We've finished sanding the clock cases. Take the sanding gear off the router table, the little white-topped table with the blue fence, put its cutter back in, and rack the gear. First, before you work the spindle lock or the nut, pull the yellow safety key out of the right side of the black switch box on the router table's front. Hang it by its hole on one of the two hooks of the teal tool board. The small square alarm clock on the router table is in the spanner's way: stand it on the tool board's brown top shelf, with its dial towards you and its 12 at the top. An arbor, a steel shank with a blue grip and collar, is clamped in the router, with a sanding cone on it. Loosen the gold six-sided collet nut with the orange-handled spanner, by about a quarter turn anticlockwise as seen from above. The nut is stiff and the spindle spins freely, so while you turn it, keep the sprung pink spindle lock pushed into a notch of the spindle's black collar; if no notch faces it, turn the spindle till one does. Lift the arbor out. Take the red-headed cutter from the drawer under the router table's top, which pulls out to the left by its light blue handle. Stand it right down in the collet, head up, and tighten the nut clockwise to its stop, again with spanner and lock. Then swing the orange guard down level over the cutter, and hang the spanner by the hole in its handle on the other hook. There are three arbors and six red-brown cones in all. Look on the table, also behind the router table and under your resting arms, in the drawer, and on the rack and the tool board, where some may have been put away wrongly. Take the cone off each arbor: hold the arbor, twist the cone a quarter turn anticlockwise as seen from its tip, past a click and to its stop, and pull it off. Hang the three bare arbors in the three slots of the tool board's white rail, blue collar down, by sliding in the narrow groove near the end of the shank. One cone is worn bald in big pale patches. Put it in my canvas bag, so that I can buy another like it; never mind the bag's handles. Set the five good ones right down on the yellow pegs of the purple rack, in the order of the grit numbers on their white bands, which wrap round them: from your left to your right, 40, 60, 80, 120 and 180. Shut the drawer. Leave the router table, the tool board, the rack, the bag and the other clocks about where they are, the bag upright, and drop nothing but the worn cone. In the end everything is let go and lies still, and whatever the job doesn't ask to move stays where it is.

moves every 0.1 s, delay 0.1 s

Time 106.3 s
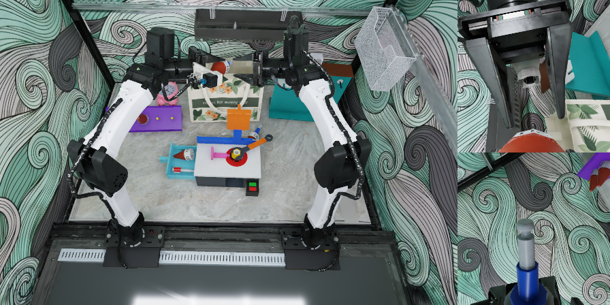C560 R506636406408525531506586449045 L497633401589528537489590459045

R482495511503502501500
R482496510503501501500
R482496509
R489493506503501501500
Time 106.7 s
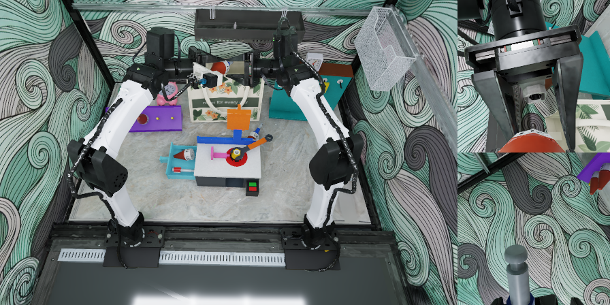C560 R500639409409526531506585448045 L497633401589528537489590459045

R495489504504501502500
R499486503504501502500
R499485502505501502500
R500486502504501502500
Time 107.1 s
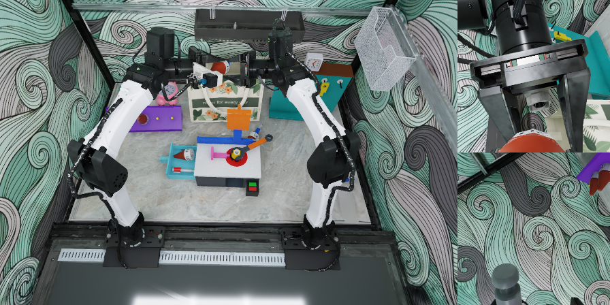C560 R498640410409526531506585447045 L497633401589528537489590459045

R500486502504500502500
R500488501504500501500
R500492501503500501500
hold
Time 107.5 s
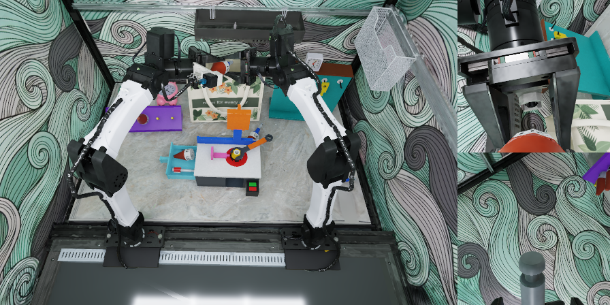C560 R498637410409524533504586450045 L497633401589528537489590459045

hold
R500502500
R500503500
R500503500
R500503500
R500503500
R500503500
R500503500
R500502500
R500502500
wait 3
R500502500500500500460
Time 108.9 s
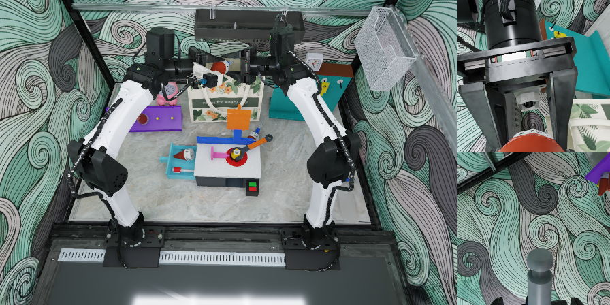C560 R498636410408523533504587451045 L497633401589528537489590459045

R500501500500500500460
R500500500500500500475
R500499500500500500485
R500499500500500500485
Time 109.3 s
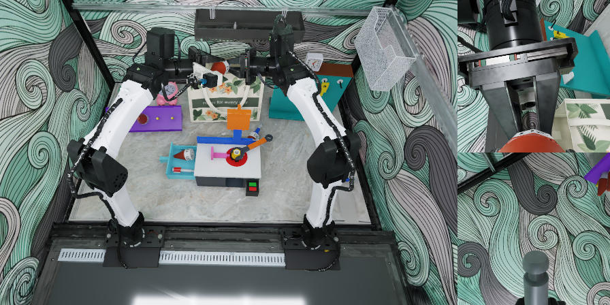C560 R498637410408523533504587450016 L497633401589528537489590458045

R500499500500500500485
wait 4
R501500500 L500492498497495490490
R502502501499501499490 L499484496494490481490
R503503502 L498482497490486472490
R504503503499502499490 L497479498488485467490
R506503505 L497477501486483461490
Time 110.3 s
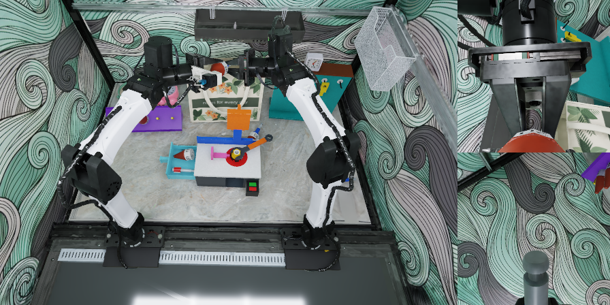C560 R497638409408524531505586449016 L497634400588518544506587452045

R507504506499503499490 L495477502484482457490
R507505507499503499490 L493477502483480452490
R508506508499503499490 L490477502481479449490
R509507508499504499490 L488479501480478448490
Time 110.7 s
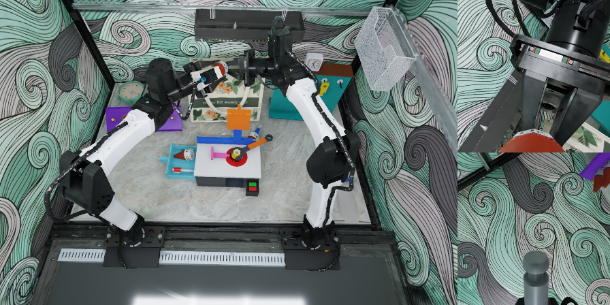C560 R497639409408525531506585448016 L497634401581497559544569443045

R509507508499504499490 L486479500480477447490
R509508508498504498490 L487487502481478451490
R509509508498504498490 L489495504481479454490
R510510509498505498490 L490489502486483460490
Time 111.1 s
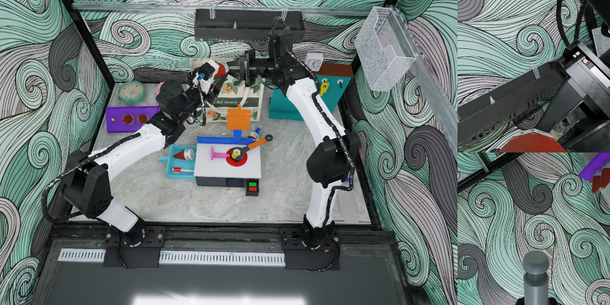C560 R497639409408525531506585447016 L497634401560481578579531447045

R510511510498505498490 L491482502491486465490
R510512510497505498490 L490483501494488470490
R510514510497505497490 L490483500495488472490
R510514511497506497490 L490483500495489473490
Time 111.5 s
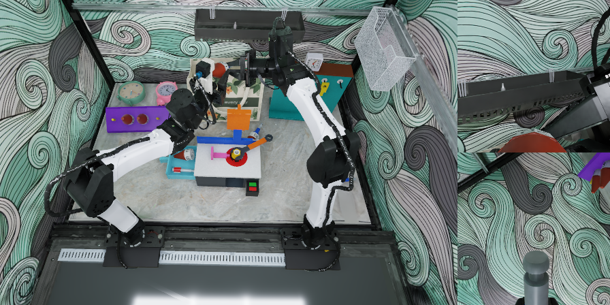C560 R498639409408525531505584447016 L497634401543478587590502456045

R510514511497506497490 L490483500495489474490
R507514508497504497490 L490488501494488476490
R505515506497503497490 L491493503493488478490
R505515506497503498490 L491493502493488478490
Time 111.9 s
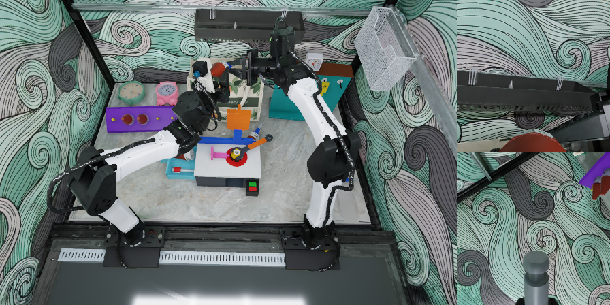C560 R499640411410526534504584446016 L497633400530477593592482465045

R505515506497503498490 L490493502493488478490
R505516506497502498490 L490493502493488478490
R506516506496502497490 L491493501493488478490
R502508504499501498490 L492492501494489480490
